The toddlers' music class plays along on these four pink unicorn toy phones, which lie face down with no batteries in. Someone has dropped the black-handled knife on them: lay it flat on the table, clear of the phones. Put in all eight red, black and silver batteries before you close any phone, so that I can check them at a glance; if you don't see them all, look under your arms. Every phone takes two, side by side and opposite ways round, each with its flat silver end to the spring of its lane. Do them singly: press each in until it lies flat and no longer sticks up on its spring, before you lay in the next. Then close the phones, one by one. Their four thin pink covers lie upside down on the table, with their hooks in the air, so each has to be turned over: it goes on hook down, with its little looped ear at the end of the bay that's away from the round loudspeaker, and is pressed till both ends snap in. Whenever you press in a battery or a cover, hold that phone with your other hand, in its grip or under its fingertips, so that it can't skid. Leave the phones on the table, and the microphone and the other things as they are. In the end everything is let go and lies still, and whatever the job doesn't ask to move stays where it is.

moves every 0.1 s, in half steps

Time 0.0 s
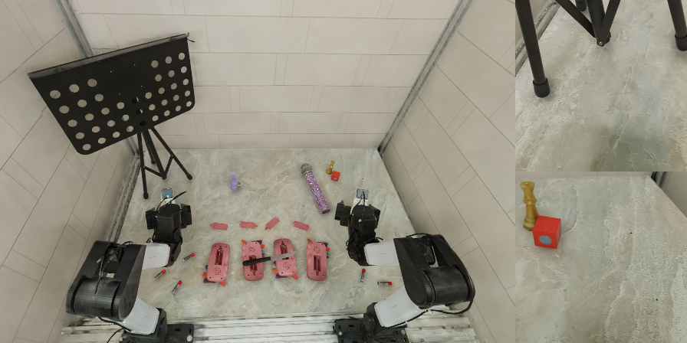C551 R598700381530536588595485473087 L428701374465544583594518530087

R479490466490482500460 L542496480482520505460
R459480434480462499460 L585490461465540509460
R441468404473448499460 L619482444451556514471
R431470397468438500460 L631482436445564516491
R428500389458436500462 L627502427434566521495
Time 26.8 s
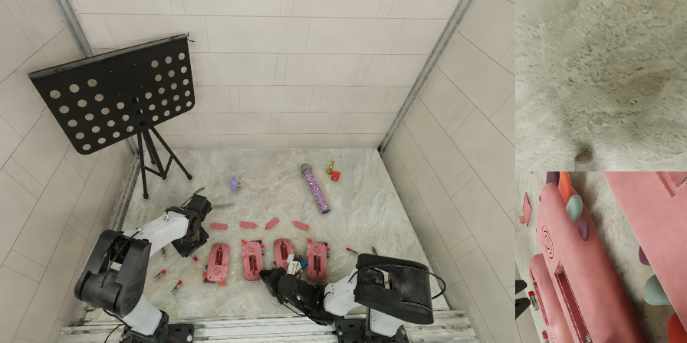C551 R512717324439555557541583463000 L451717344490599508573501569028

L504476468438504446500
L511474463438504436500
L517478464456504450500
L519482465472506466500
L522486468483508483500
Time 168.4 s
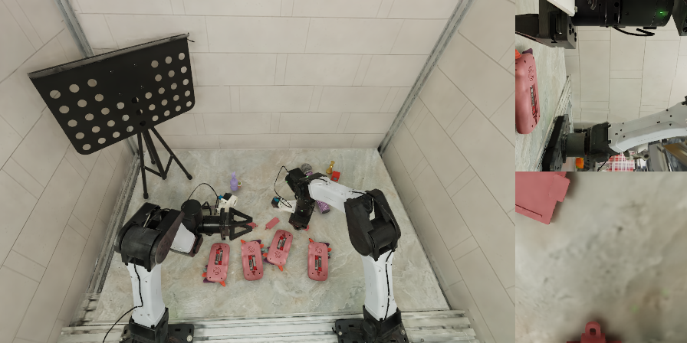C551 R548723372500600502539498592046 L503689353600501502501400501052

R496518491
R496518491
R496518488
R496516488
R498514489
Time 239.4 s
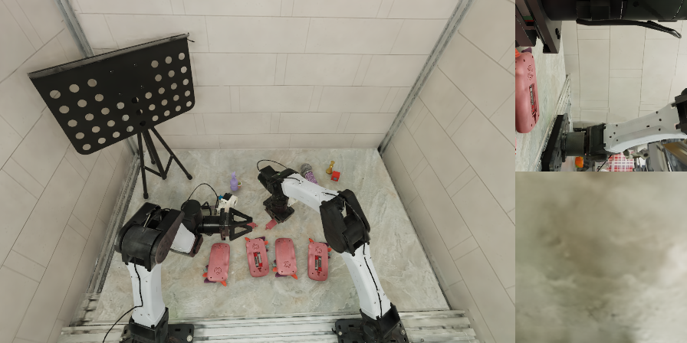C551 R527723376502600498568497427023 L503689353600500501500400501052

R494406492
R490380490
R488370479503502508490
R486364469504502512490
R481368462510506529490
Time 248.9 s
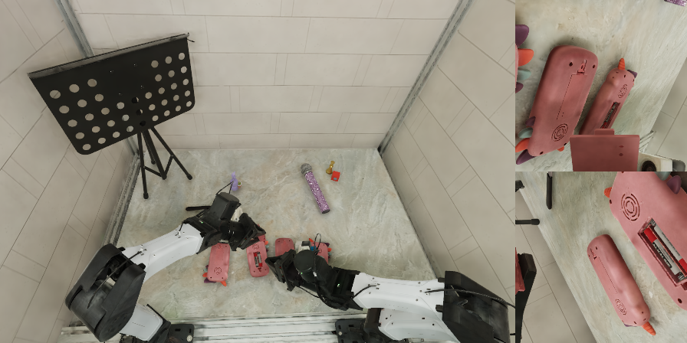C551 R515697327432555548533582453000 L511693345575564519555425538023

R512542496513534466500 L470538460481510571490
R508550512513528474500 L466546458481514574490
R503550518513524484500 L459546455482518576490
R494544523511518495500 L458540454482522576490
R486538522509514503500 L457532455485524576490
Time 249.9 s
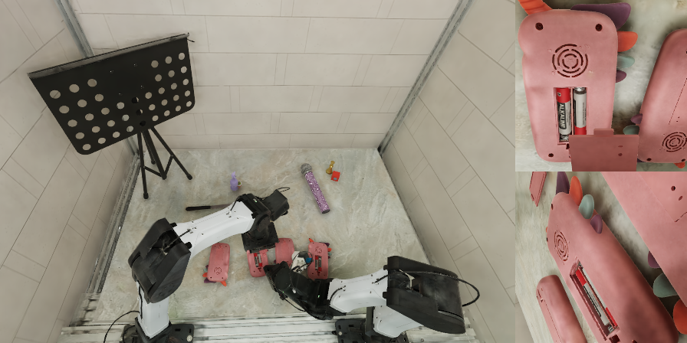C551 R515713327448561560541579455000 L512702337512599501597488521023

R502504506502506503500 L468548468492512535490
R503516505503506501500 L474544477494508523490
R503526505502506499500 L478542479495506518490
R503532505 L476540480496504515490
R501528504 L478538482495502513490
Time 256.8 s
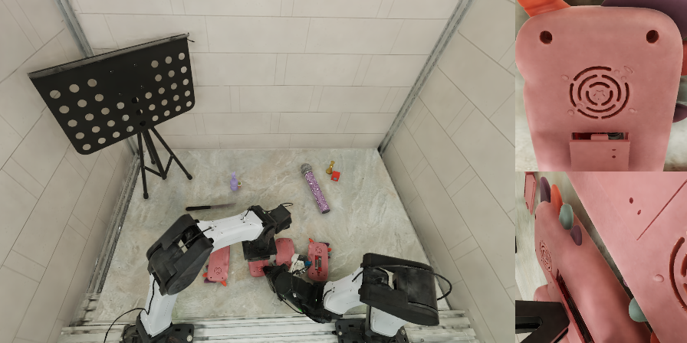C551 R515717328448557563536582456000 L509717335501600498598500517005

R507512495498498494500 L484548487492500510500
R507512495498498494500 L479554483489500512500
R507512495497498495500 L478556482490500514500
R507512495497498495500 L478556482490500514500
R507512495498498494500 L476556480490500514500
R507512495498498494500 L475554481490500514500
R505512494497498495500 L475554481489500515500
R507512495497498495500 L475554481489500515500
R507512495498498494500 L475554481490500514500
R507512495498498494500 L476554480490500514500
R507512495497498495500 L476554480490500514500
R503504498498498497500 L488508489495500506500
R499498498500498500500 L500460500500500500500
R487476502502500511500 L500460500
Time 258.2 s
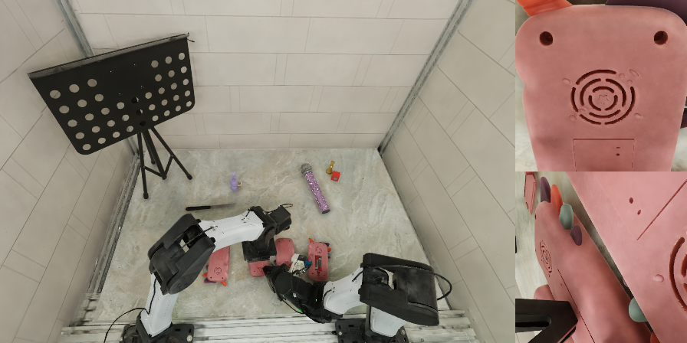C551 R515717328448557563536582456000 L509717335499600497598501517005

R477454506505500518500 L501460502
R485448506504500512500 L501470502
R495444503502500506500 L499476503
R507428503501500504500 L500480507
R517414503502498506500 L502480511
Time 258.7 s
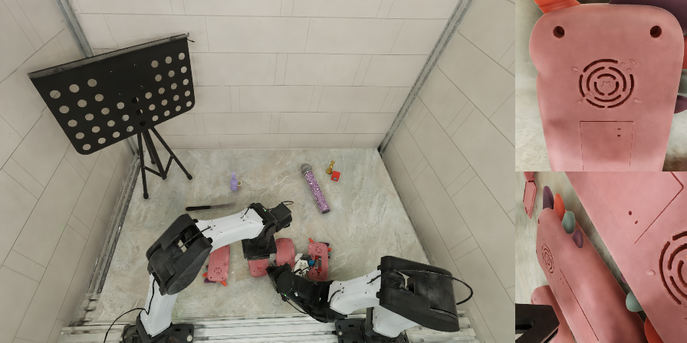C551 R518714327451561562540579454000 L508714336499600497598502518005

R532400504501498509500 L504482512
R548396506503496508500 L504484512
R558404506500496510500 L501488509502502499540
R563416507498494511500 L503490508502502499540
R551438511494490516540 L503492505500500500540
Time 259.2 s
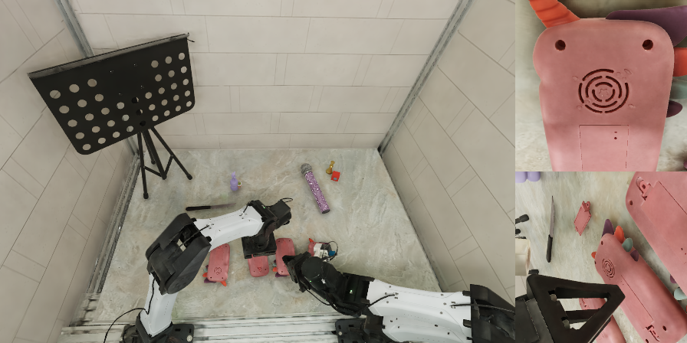C551 R529698329449558563534581452000 L508713337500600498598501517043

R534452513494486523540 L502492503500500500540
R508466519496478532537 L502494503500500500531
R489466522501472543513 L501496502500500500511
R473454528511466551506
R459434536522462560500
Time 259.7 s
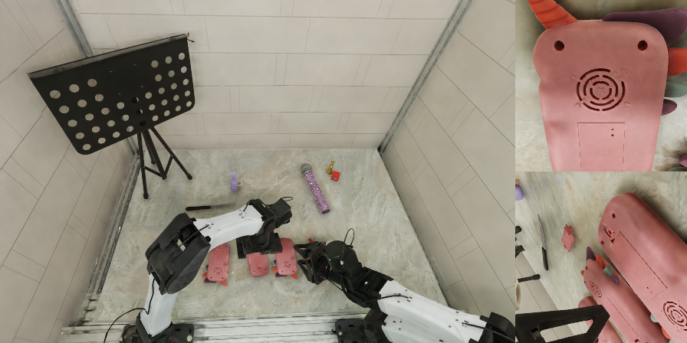C551 R540701334443561555527577442051 L509712337500600498598501517084

R452416540536456563500
R451402546546454563500
R454390546558448562500
R455380548568444560500
R461376546575440555500
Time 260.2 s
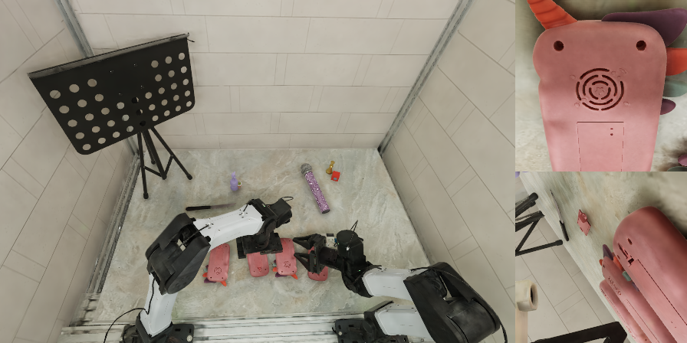C551 R539706342423545544514581443051 L509712338500600498598501517084

R464374542583436550500
R469370546591430547500
R474374543594426542500
R481388532593422536500
R488404521590418528500
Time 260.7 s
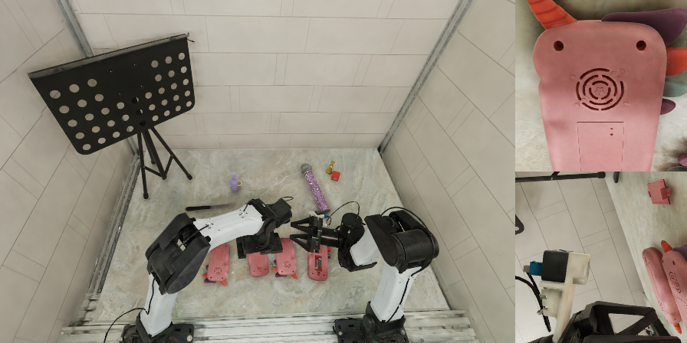C551 R535698354403512520506595470051 L509712338500600498598501517084

R493422500574436519500
R497438482557456512500
R500454471542474508500
R499462481535484508500
R500466490532490507500
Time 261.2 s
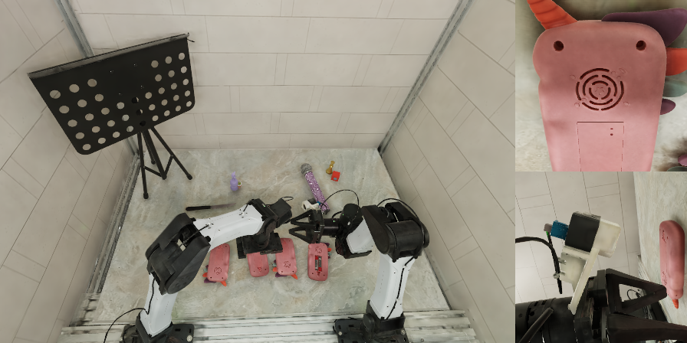C551 R535693354400505501505599485051 L509712338500600498598501517084

R501466494532492507500
R501468497529494507500
R501472502523498506500
R501476504519500506500
R502482506513502505500
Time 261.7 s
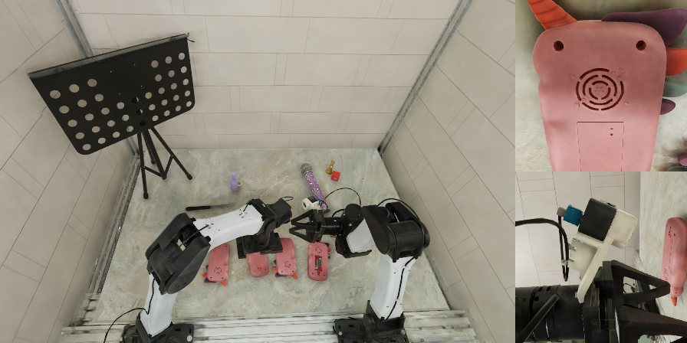C551 R535690353400504498504600496051 L509712338500600498598501517084

R501486504508502504500
R501494504
hold
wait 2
R501502502497500499500 L499522503
L498542504
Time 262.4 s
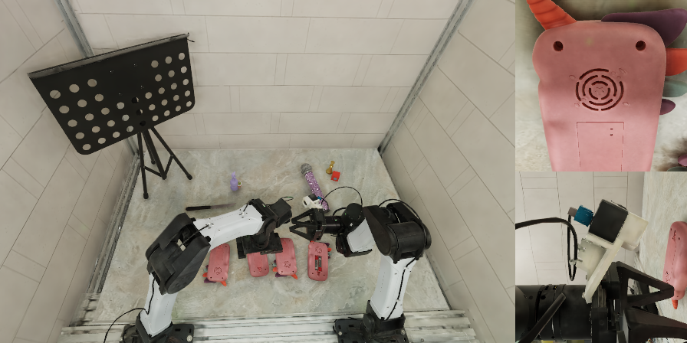C551 R535689353400503498504600499051 L509712338500600498598500517084

L497540502
L494534499
L496518498
L496512498
L495522496
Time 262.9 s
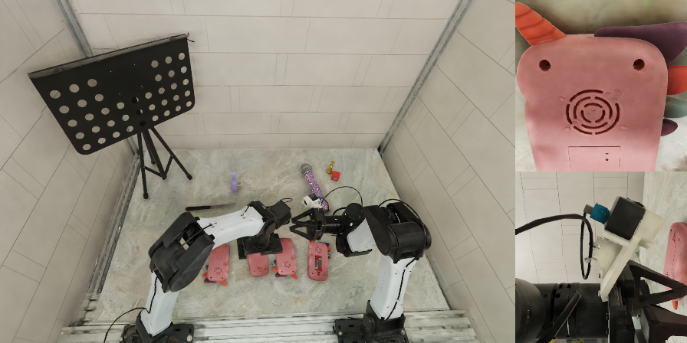C551 R535689353400504498504600499051 L509716339501600499598500517084

L494532495
L494540495
L495542496
L496530498
L497518499
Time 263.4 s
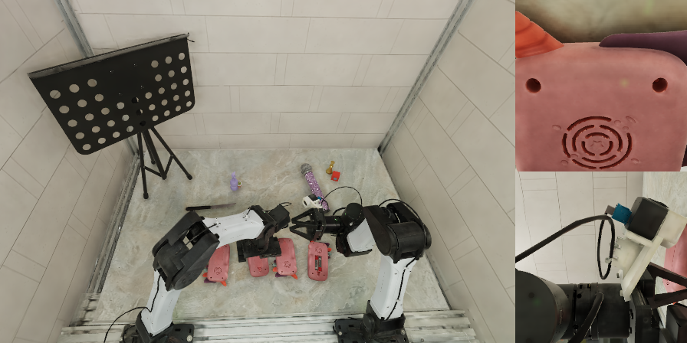C551 R535689354400504498504600498051 L509721338500600498598500517084

L497510499
L496508498
L495508496
L495506496
L496506498
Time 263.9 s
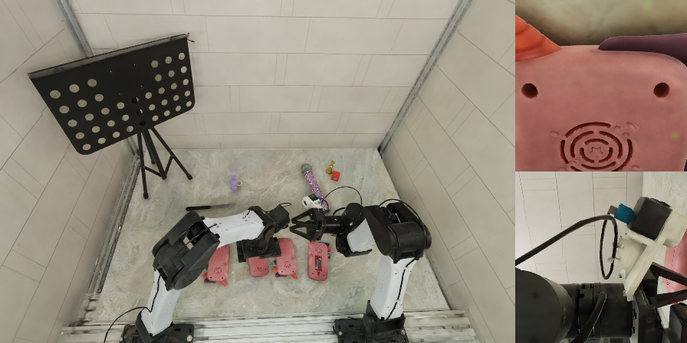C551 R535689354400504498504600498051 L509721338500600498598500517084

L497504499
hold
hold
hold
hold
L499500498500500500477
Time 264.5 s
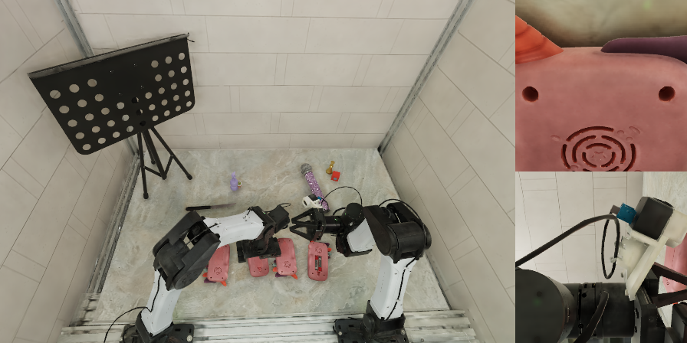C551 R535689354400504498504600498051 L508722338500600498598500517078

L499500498500500500477
L500500500500500500488
L500498500500500500493
L500498500500500500493
L500500500500500500493
L498494497
L495488496500502500490
L489486491500504500490
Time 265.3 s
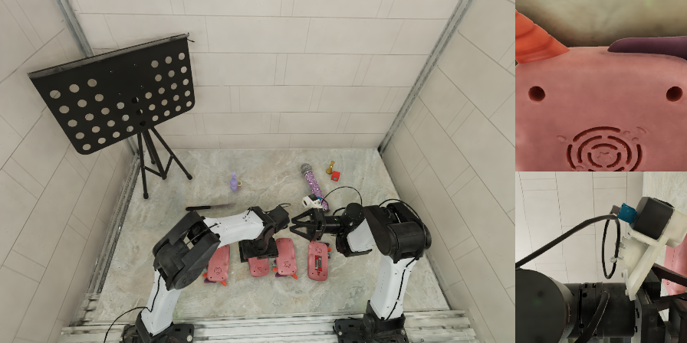C551 R535689354400504498504600498051 L508722338500600498598501517068

L483486485500508500490
L479488480500510500504
L476490480500510500500
L483496485500506500490
L486500487
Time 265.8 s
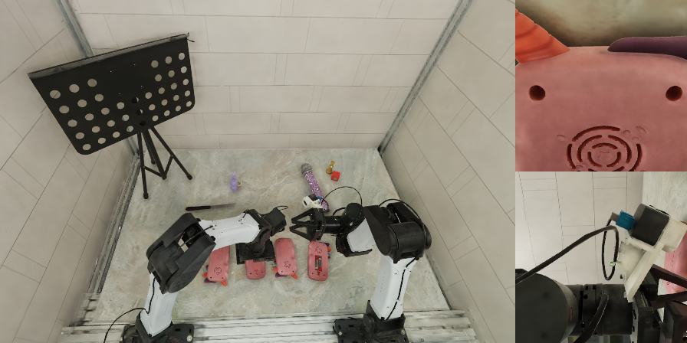C551 R535689354400504498504600498051 L506722336501600498599500513068

L490500490
L490500490499502503504
L490500490
L490500492498502504490
L490500492
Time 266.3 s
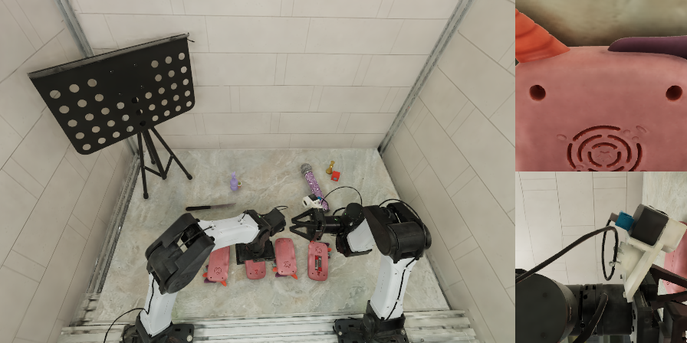C551 R535689354400504498504600498051 L506722336501600499599499513068

L490500492
L492500491499502503504
L490500492
L490500492498502504490
L490500492
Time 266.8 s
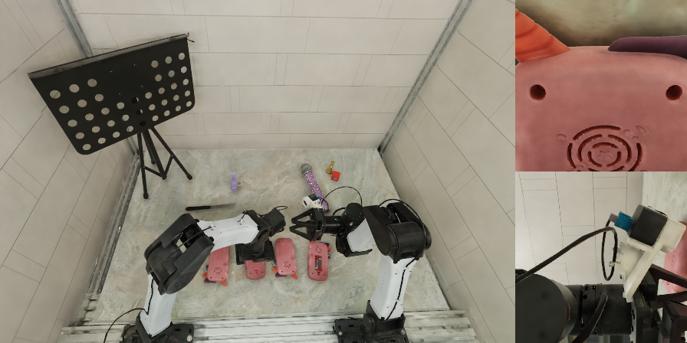C551 R535689354400504498504600498051 L506722336502600499599499513068

L490500492
L490502492498502504514
L491500494498500504514
L494500495497500502510
L509492506
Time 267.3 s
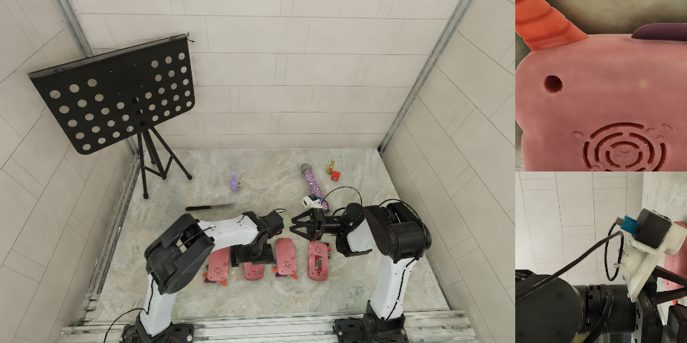C551 R535689354400504498504600498051 L503723334497600497599503511080

L514492510504498495500
L514492510503498493500
L514462510503498493500
L514432510504498495500
L512420506504500495500
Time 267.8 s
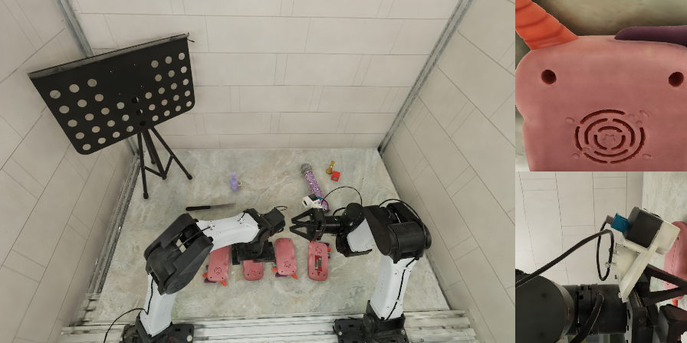C551 R535689354400504498504600498051 L504719335498600497599503511080

L507416503504500495500
L498428504501490497500
L496440508499482498500
L495454521499464498467
L490462531501450497467
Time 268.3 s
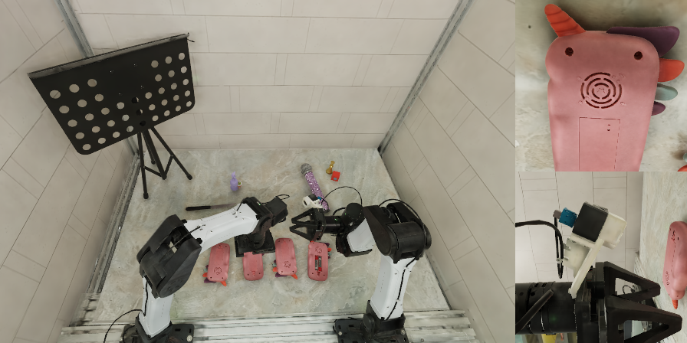C551 R535689354400504498504600498051 L505707338499600498598501520057

L489474547501428497483
R497500499 L488488557499414498500
R493500500 L491500564497402499500
R487500499 L489512566496396501500
R478500500 L488516564496392501500
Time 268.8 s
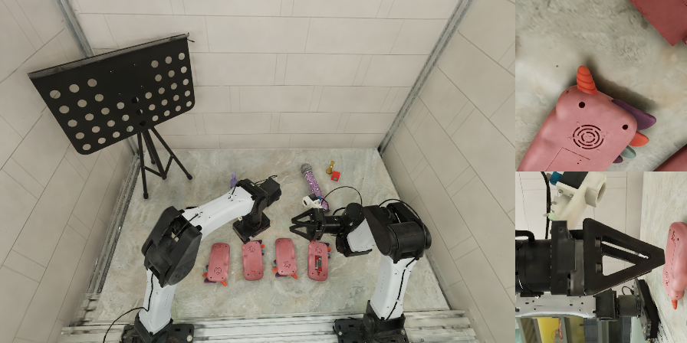C551 R535689353400504498504600499051 L502704351500600500575500567048

R468498500 L488512564497392499500
R455498502 L491514564497400499500
R449498504 L491520564497406499500
R446500506 L489534561496426501500
R446502506497506499500 L487546558496442501500
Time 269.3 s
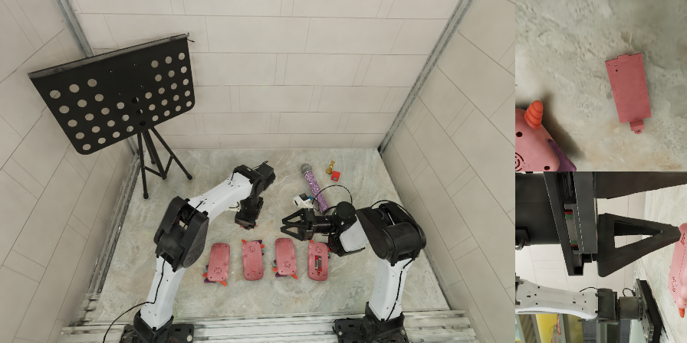C551 R526689352400503496503600500051 L500707365501600501529499596048

R464502508497506499500 L491538536496464501500
R480504509497508499500 L496524515496478501500
R492506510494508499500 L502510503497488499500
R495506506494506499500 L507504503499492498500
R495506503494504499500 L504508499
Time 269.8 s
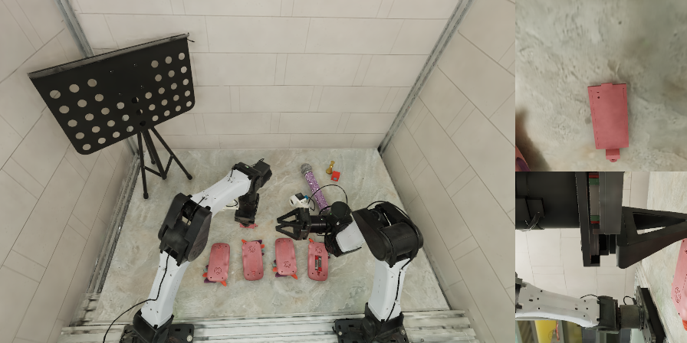C551 R523688353400503498503600501051 L499710368500600500517500598048

R494506502 L503510498
R496506501 L503510498
R497506499 L503508498
R499504498 L503504498
hold
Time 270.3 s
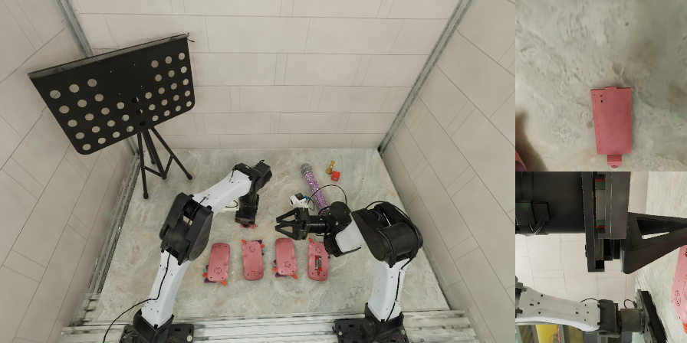C551 R523689354400503500503600499051 L499711368500600498515502599048

hold
hold
L489522505
L478544510
L472558512
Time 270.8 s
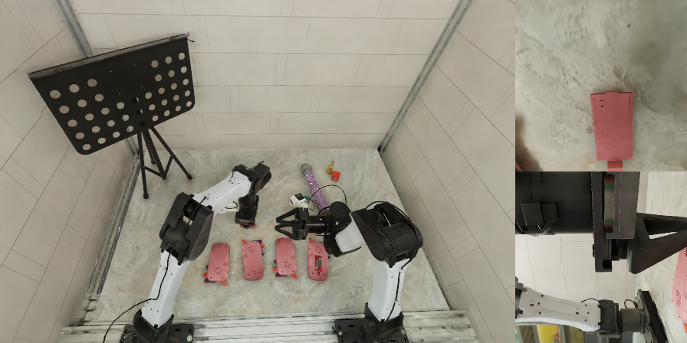C551 R523689354400504500504600499051 L498714368500600498515502599048

L470562513
L480552514
L491542511
L495532506
L495526503
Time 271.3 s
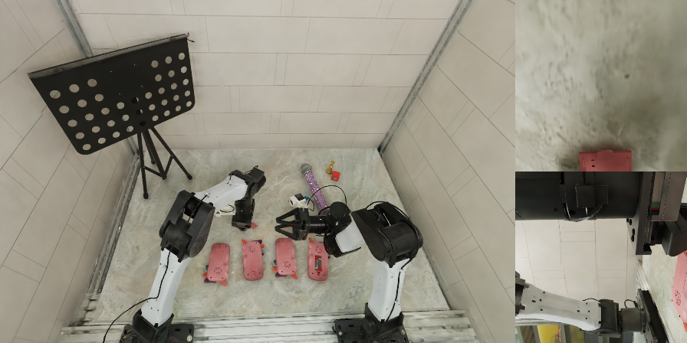C551 R523689354400504499504600498051 L495721370501600498514502599048

L493524500
L493524500
L492520498
L492518498
L491514497
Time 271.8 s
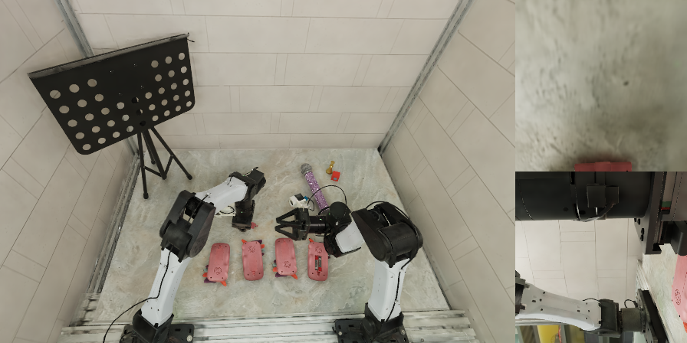C551 R523689353400504499504600498051 L495723370501600499514501599048

L492514498
L491514497
L491514497
L491510497
L494508499
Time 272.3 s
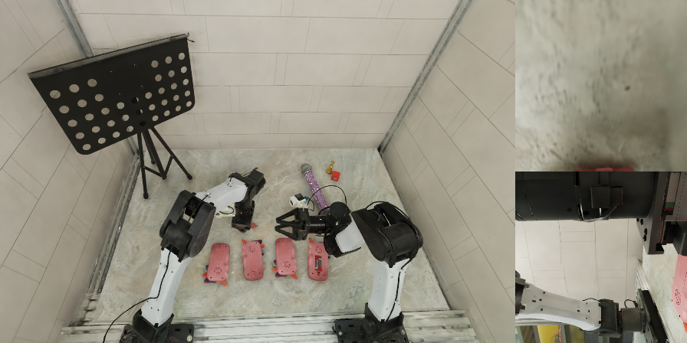C551 R523689353400504499504600498051 L495723370501600499515501599048

L493508497
L496506498498500501468
L497504499498500501468
L498504497498500501484
L497504495498500501493
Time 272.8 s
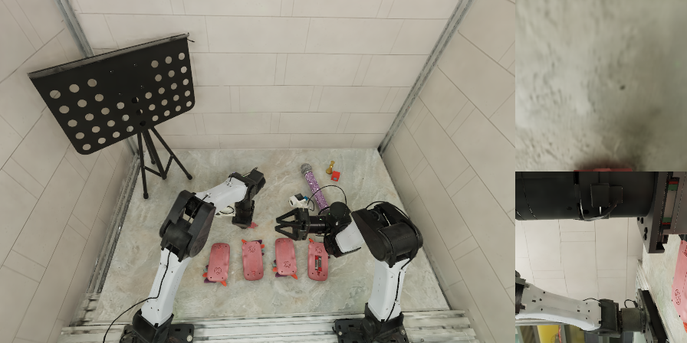C551 R523689353400504499504600498051 L495723370502600499515500599024

L497472495498500501493
L498438494498500501493
L504398492
L512366492
L516354484506500491490
L520354472506500484490
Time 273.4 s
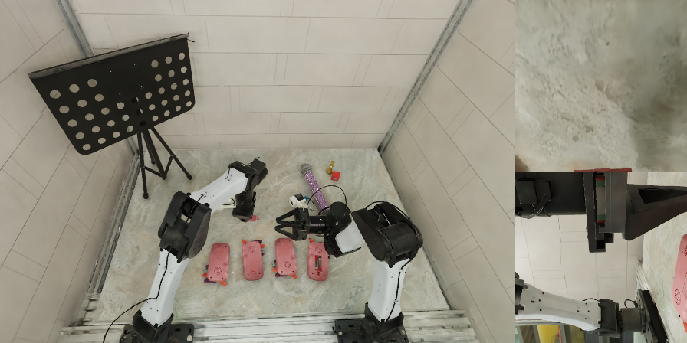C551 R523689353400504499504600498051 L497709370502600499516500599024

L522372465513504466504
L530390470521506449500
L533422474533512431490
L542440490546520415490
L548450510561528405504
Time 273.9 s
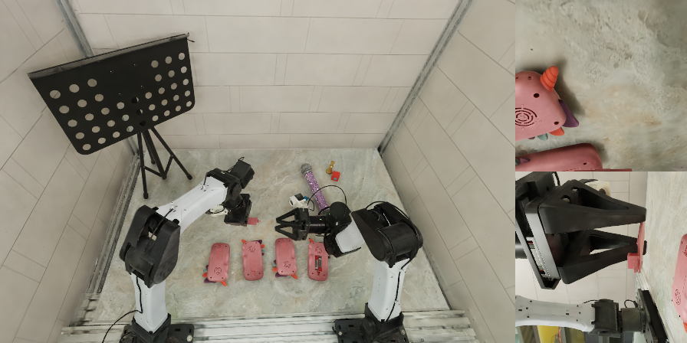C551 R523689353400504499504600498051 L497699359532595507517487598024

L561444526574534400500
L573432535589544400490
L575418535598550403490
L573406535609558408504
L569396530617560412500
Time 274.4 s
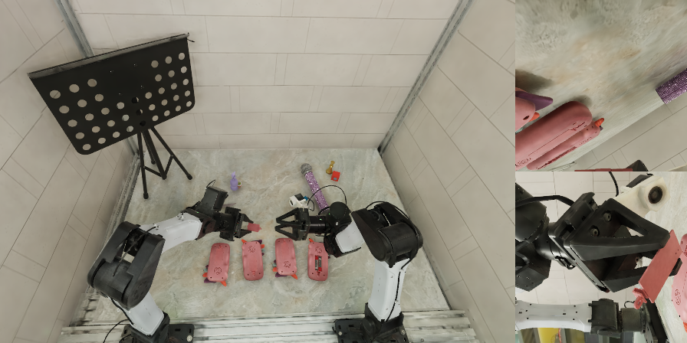C551 R523689353400504499504600498051 L503703358576560523519445581024

L564392522626566418490
L557400512629570423490
L547408497635574431504
L541408486641576437500
L528408481620560451500
